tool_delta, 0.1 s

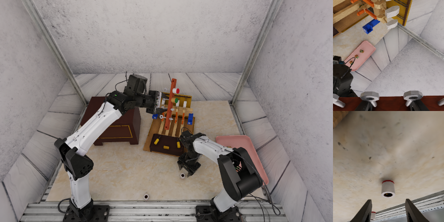R 93 830 312, -21 95 -22, 71 -1 -70, 49. L -3 528 520, 78 51 36, 15 -71 69, 49. Camera 881, -1 74 67, 100 1 0

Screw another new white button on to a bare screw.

R502497509501500500501 L500500500500500500495
